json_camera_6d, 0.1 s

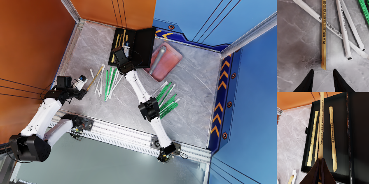R -116 -254 867, -20 -55 81, 93 15 33, 6. L -378 -8 860, 15 -12 98, 87 50 -7, 39. Camera 900, 0 -17 -99
{"right": {"position": [-0.116, -0.254, 0.867], "rotation": [0.305, -0.821, -0.483, 0.932, 0.152, 0.329], "gripper": 0.006}, "left": {"position": [-0.378, -0.008, 0.860], "rotation": [0.479, -0.861, -0.173, 0.865, 0.496, -0.072], "gripper": 0.039}}

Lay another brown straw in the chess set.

{"right": {"position": [-0.125, -0.251, 0.902], "rotation": [0.285, -0.829, -0.480, 0.934, 0.128, 0.334], "gripper": 0.004}, "left": {"position": [-0.375, -0.012, 0.860], "rotation": [0.486, -0.850, -0.204, 0.857, 0.509, -0.078], "gripper": 0.040}}
